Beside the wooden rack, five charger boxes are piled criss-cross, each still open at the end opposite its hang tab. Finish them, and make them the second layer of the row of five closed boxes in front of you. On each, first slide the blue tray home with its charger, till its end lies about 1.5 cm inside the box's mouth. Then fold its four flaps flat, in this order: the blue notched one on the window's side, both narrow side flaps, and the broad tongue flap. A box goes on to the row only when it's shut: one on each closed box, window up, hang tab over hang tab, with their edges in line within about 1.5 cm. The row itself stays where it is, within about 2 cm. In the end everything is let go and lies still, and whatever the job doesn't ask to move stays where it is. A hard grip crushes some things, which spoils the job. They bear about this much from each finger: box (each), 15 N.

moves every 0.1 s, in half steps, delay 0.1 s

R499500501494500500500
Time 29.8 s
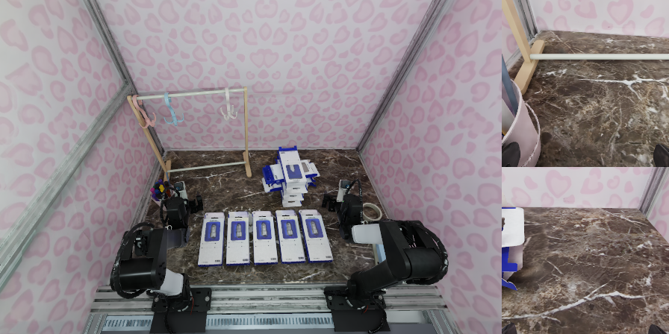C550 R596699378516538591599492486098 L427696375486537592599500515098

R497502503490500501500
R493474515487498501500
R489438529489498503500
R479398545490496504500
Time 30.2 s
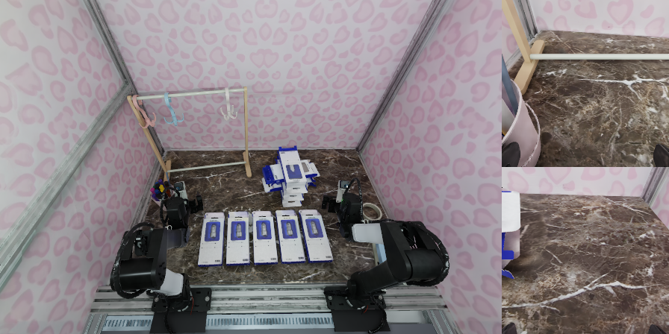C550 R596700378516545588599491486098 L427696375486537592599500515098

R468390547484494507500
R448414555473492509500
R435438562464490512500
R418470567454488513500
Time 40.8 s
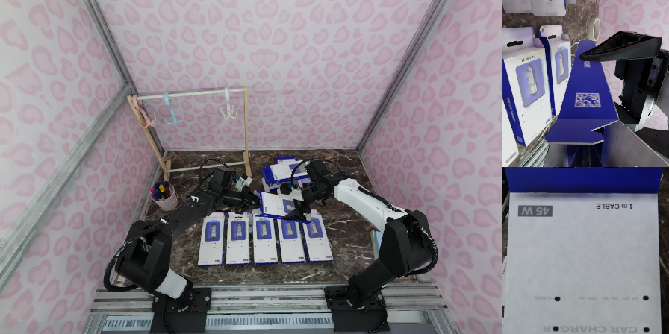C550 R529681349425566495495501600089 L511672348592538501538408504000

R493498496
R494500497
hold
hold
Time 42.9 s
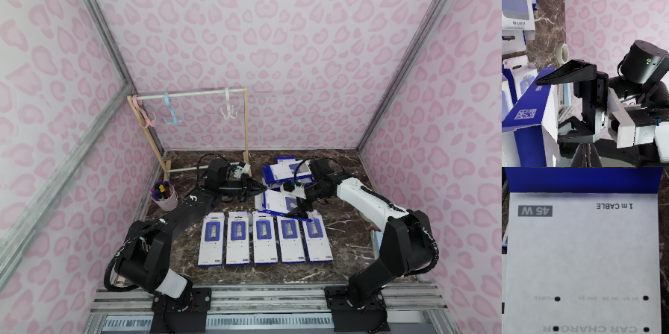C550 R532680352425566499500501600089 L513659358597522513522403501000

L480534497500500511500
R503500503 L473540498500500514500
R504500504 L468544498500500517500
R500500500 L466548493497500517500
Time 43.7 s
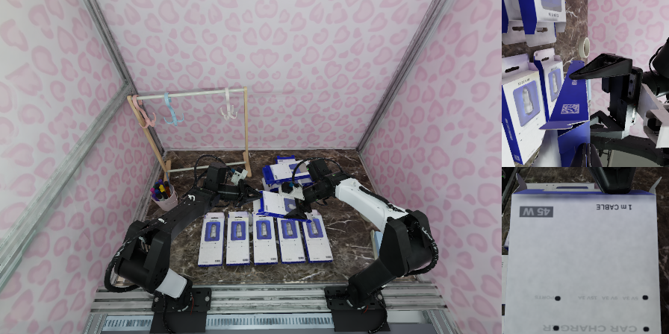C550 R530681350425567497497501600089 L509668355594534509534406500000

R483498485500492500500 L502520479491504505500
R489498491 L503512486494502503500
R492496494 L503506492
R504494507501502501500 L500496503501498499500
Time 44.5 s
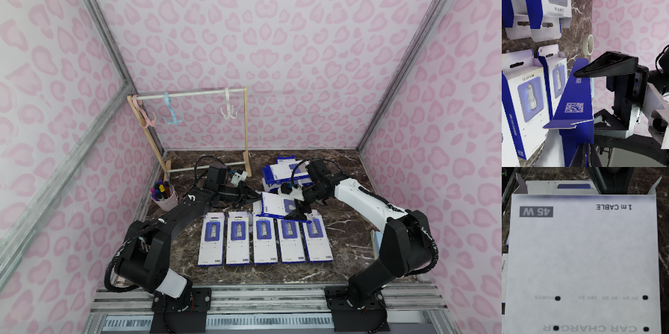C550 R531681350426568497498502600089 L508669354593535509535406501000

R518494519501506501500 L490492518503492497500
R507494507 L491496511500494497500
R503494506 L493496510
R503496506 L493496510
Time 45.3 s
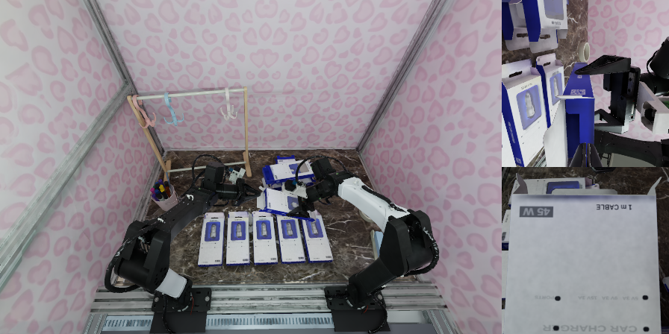C550 R534681353426567501502501600089 L507668357594533512533406500000

hold
hold
hold
hold
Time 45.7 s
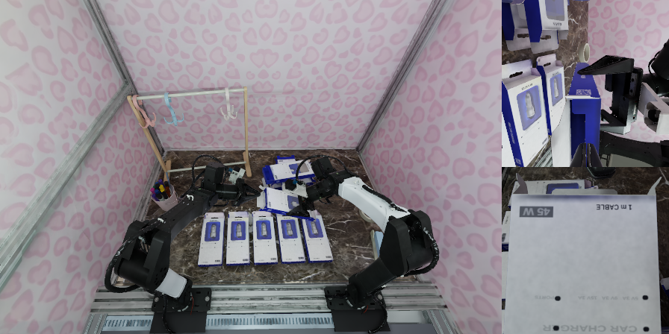C550 R534680353426567501502501600089 L507668357594533513533406501000

R494502494500498500500 L490500504501498501500
R488502490500496500500 L483502511503496503500
R476502481500492500500 L468500522501492501500
R468502475500488500500 L461500529501488501500
R459502465500484500500 L467504518500492503500
R459502462500482500500 L477508505498496504500
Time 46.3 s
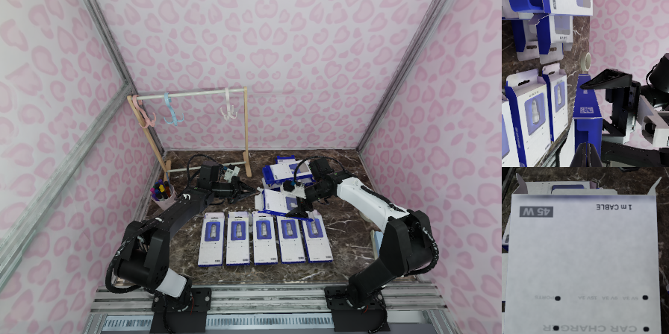C550 R531680351426567498498501600089 L502668361593533519533406502000

R467502471500486500500 L499512487496504504500
R478502480500490500500 L513514473494508506500
R497502497500500500500 L521510469496512504500
R510502510500506500500 L528506468497512503500
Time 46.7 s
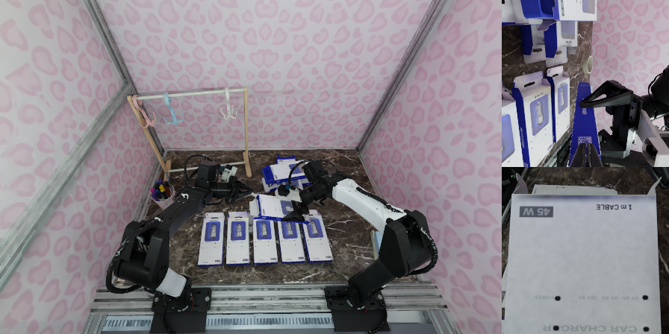C550 R527680347426567494492501600089 L500669362592534520534406504000

R515502516500508500500 L529506464497514503500
R517502517500508500500 L531506463497516503500
R507502510 L525510462496514504500
R499502501500500500500 L522512462496514504500
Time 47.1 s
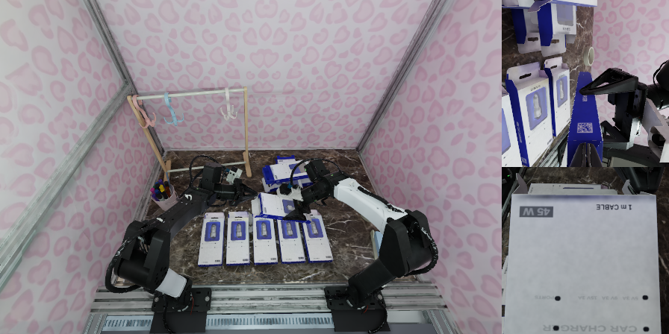C550 R529680349426567495495501600089 L505670358593535514535406503000

R490502495 L518510467496512504500
R486502491500496500500 L515510469493512504500
R489502494 L511506476494508503500
R490502495 L508502482499506501500
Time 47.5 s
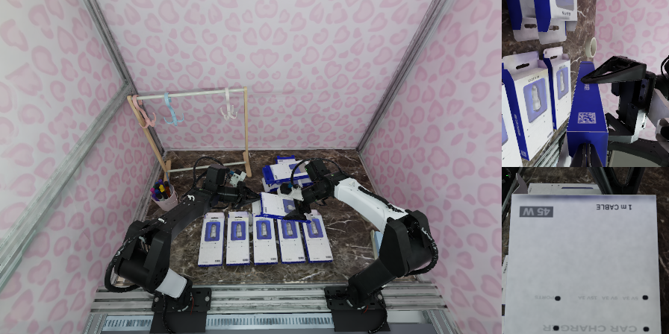C550 R529680349426567495495501600089 L507671354593536510536407503000

R503502506501502501500 L504494496501504499500
R514502517501508501500 L500488506506500497500
R533502532500514500500 L504482507509500495500
R548502542500520500500 L508478506510502493500
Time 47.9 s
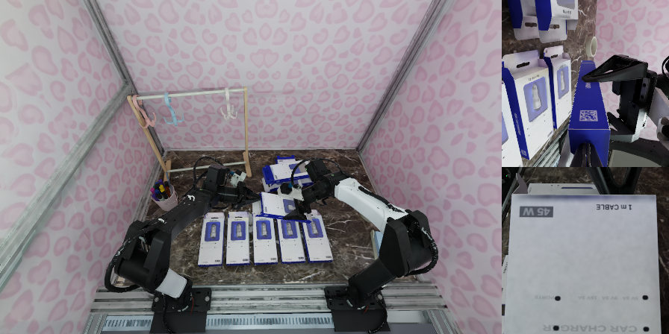C550 R530680350426567496496502600089 L507671355593536510536407503000

R557502545500524500500 L520480492509506495500
R557502543500522500500 L529486478507510496500
R551502537500520500500 L536492466504516499500
R547502532500518500500 L538498456503518500500
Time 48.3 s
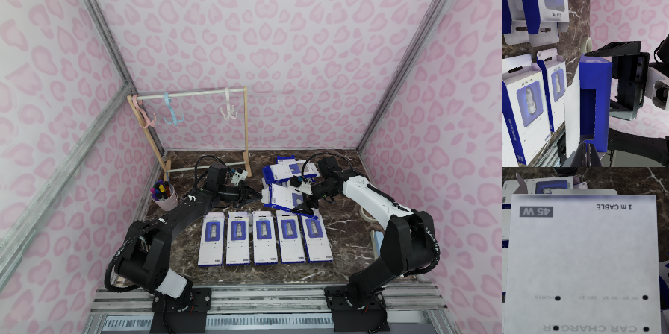C550 R540680357426567506509501600089 L510669354594534509534406499000

R531502521500512500500 L537502451500520503500
R514502512500506500500 L533508447498520504500
R489502497500498500500 L522510454496516504500
R471502486500492500500 L514510465494512506500
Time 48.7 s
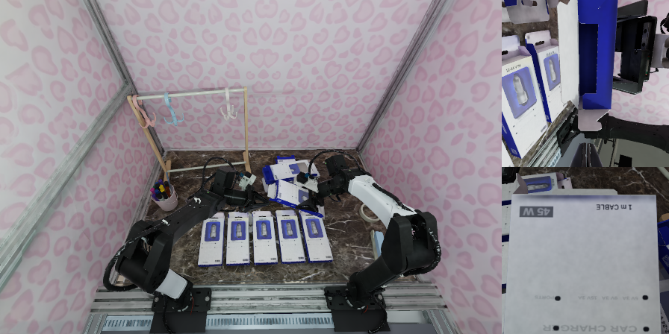C550 R545680360426567511516501599089 L515670348594535501535406496000

R467502482500490500500 L497506489496504504500
R465502481500488500500 L486500505499498501500
R468504484500490500500 L484498512499496501500
R469502482500490500500 L483500514499496501500
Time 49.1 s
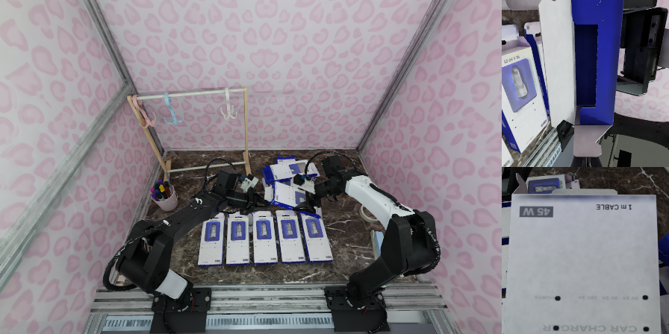C550 R542680358426567508512501599089 L516670346593536499536407497000

R467502479500488500500 L490502501
R465504478500488500500 L495506491496502504500
R467504479500488500500 L500506483494504503500
R469504479500490500500 L505506479494506503500
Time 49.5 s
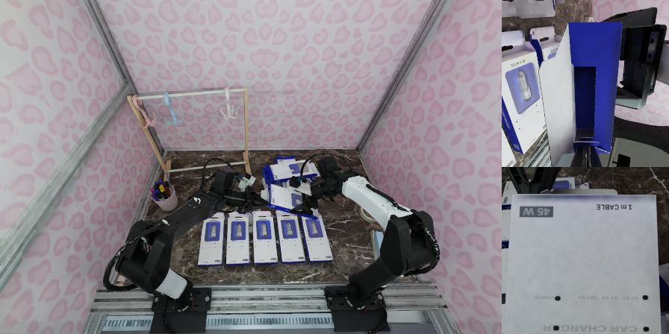C550 R537680355426567504506502600089 L514671347593536501536407499000

R479504487500492500500 L505504482497506503500
R483502491 L503502489
R493502498500498500500 L496494504501500499500
R504502507500504500500 L491486520506496494500
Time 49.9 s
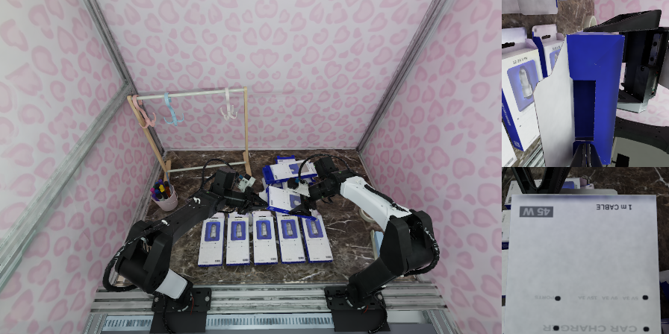C550 R536680354426567502504501600089 L514671347593537500537407500000

R512502513500506500500 L485478534509490492500
R521502519500510500500 L480470546510486490500
R519502517500508500500 L482474539507488490500
R515502513500506500500 L487478527507492493500
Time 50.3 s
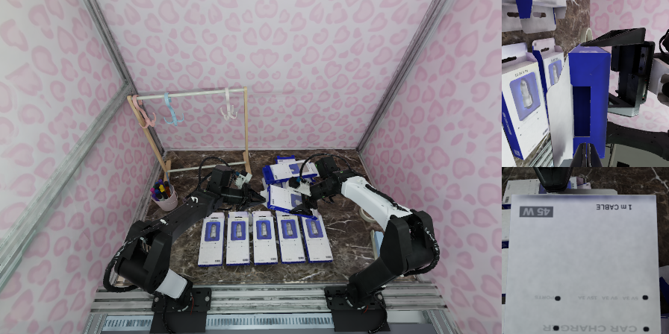C550 R537680355426567504506501600089 L512669351594535506535406499000

R506502506 L494486514504496496500
R501502504 L498492504
L500494500
L500494500
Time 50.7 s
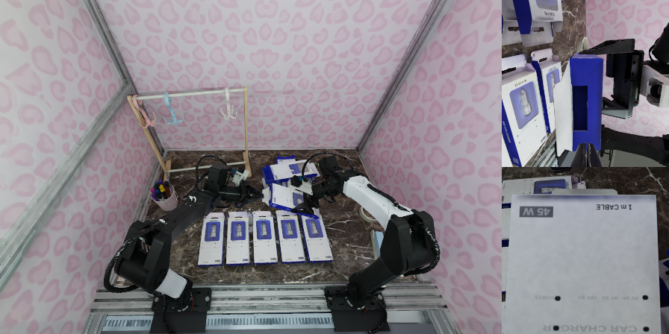C550 R539680357426567506509501600089 L510668355594532510533406498000

L500496500
R499504501 L500494500
R499504501 L500494500
R499504501 L500496500
L500496500
L500496500
hold
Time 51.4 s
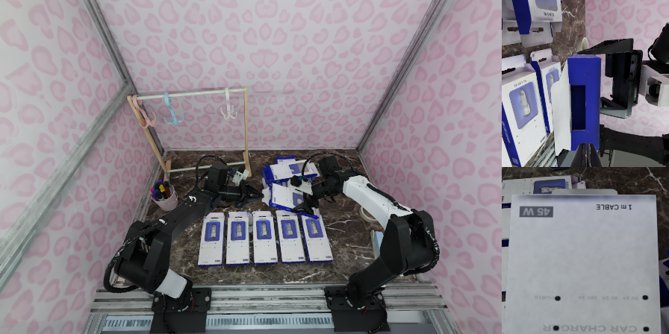C550 R539680357426567505509502600089 L510667355594532510533405498000

hold
hold
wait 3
R492502491500498500500 L487512498498502504500
R485502487500494500500 L476526495495502510500
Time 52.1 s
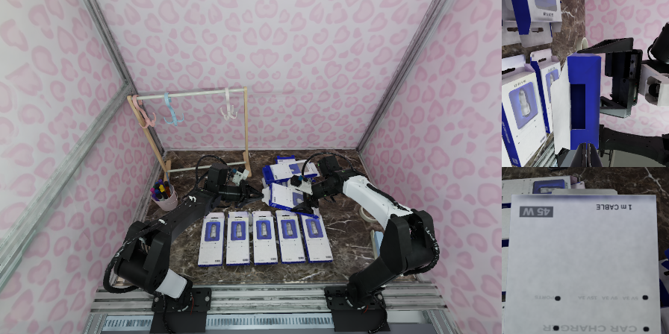C550 R539680357426567506509501600089 L510667355594532510533405498000

R476502481500492500500 L461548482494506520500
R470502474499488499500 L454566463491512525500
R460502464497484500500 L459568445487516527500
R453502456497482500500 L465564434481520526500
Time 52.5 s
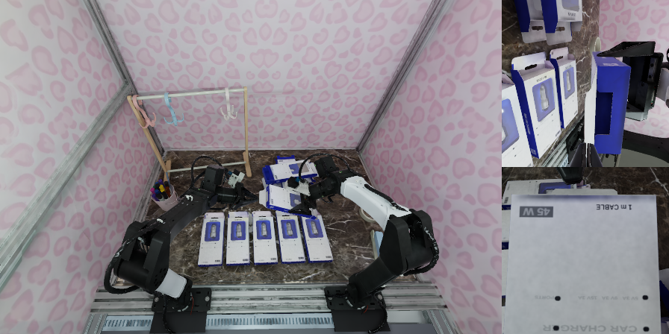C550 R536680355425567503504500600089 L504673354591540509540408500000

R456502459499482499500 L485544440481518518500
R463502464499484499500 L501526452484514509500
R490502487499496499500 L520494486494506497500
R514502506499506499500 L535470511503500489500
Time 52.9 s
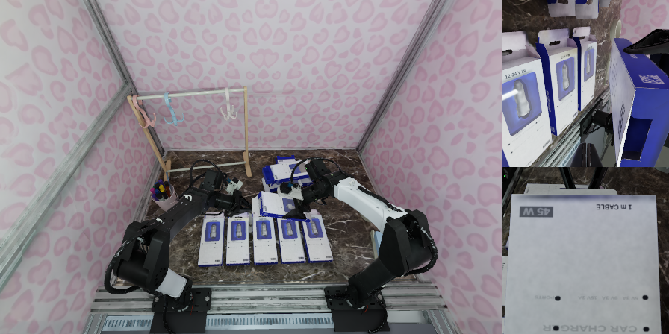C550 R529680350426567496495500600089 L501679348588547501547412503000

R529502519499512499500 L543454525508496482500
R536502524499514499500 L546442534509492478500
R531504521499512499500 L545442527506494478500
R522504512499508499500 L543446517505496479500
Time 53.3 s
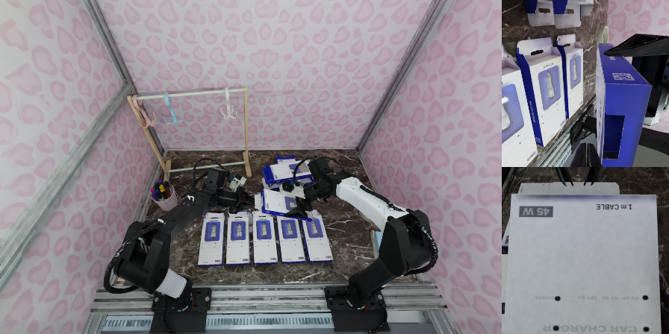C550 R532680352425567499499500600089 L506674351591541505541409502000

R508504500 L535464502500500486500
R500504494499500499500 L531476492499504490500
R493504490499496499500 L523492484497506497500
R489504486 L516502479496508501500
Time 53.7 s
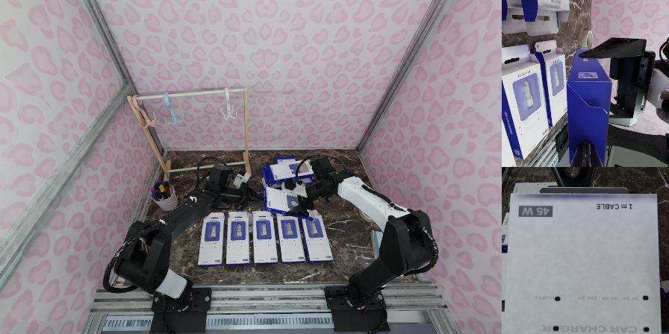C550 R533680353425566501501500600089 L510669352593535507535406501000

R489504486 L509506480497508503500
R490504487 L503510486497506503500
R492504488 L505508487497506503500
R492504488 L505506487497506503500
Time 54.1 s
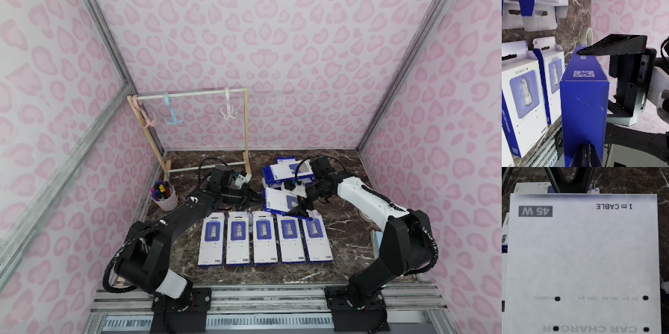C550 R533680353425567500501501600089 L511669351594535506535406501000

R492502488 L505506487497506503500
R493502487 L506506489497506503500
R495502491 L506504489
R496498493 L507500490
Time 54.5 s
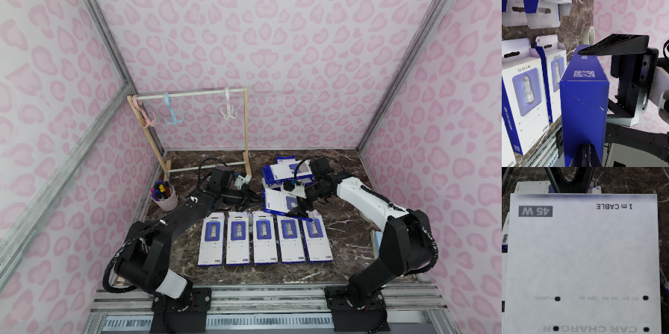C550 R533681353426567500501502600089 L511670350593536505536407502000

R497496497 L509498495
R497494497 L509498495
R499494499 L507498496
R497494500 L506500497
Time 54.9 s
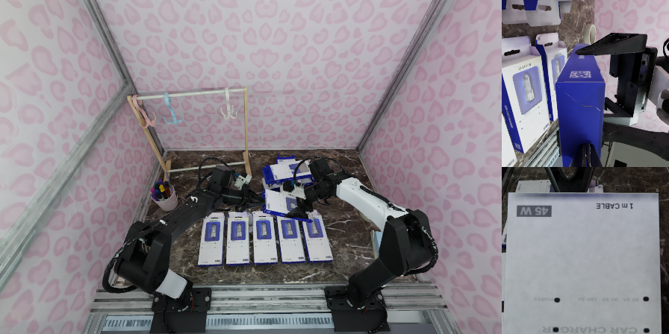C550 R532681352426567499501502600089 L511670350593537504537407502000

R497492500 L504502499
R497494500 L503502497
R497494500 L503504497
R497494500 L501504499
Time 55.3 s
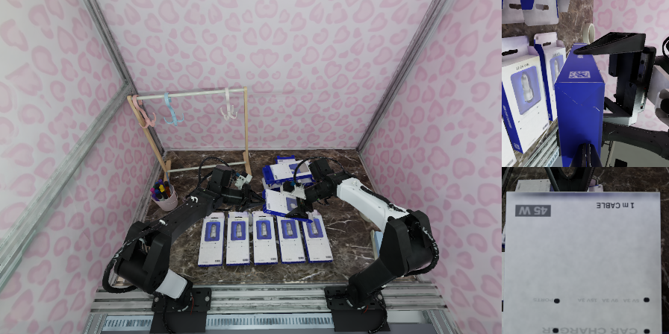C550 R533681352426568499501502600089 L512670350593536503536407501000

R496494501 L501504499
R492494497501496501500 L506506494
R489496494501494501500 L507506490497502500500
R490494495500494503500 L507506493
R493492498501496504500 L504504496
R492490500501496507500 L503504497
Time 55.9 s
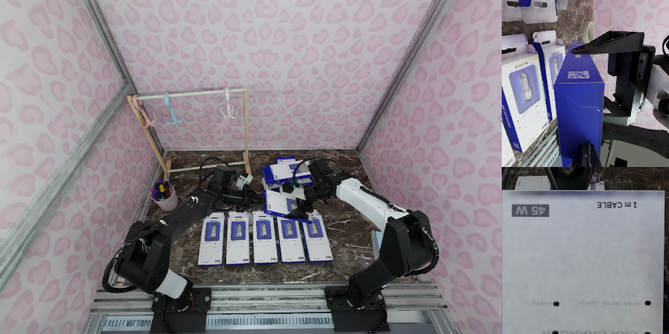C550 R533682351428569499500502600089 L512670349593536503536407501000

R492490500501496507500 L501506499
R492490500501496507500 L501506499
R492490500501496507500 L501506499
R492490500500496506500 L501506499
R492490500500496506500 L501506499
R492490500500496506500 L501506499
R492490500500498506500 L501506499
R492490500500498506500 L503506500
R492490500500498506500 L503506500
R492490500500498506500 L494502500500498500500
R492490500500498506500 L487500501501496499500
R493492501 L464492506507488499500
R493492501 L439484511514480500500
R494502497499498499500 L410496522535474514500
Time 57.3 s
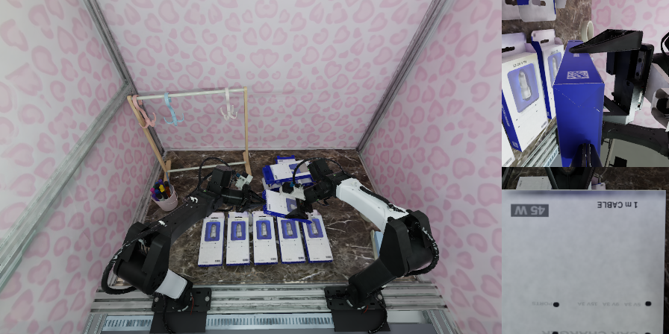C550 R532681351426568498498501600089 L511669348593535503535406500000

R503518497499500487500 L392514534552468528500
R503548486499498470500 L385558532571476557500
R501572475500496456500 L382596527583484584500
R503598459502492438500 L375618514585500607500
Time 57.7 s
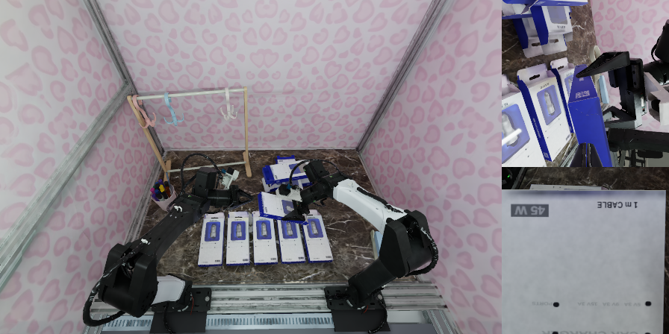C550 R527681347426567494492500600089 L499667351588541523546414477000

R510620449502492426500 L363626503583512622500
R523626445505492424500 L356616493570522626500
R535624447505492424500 L355604483559528623500
R545598466506498436500 L379580483538522599500
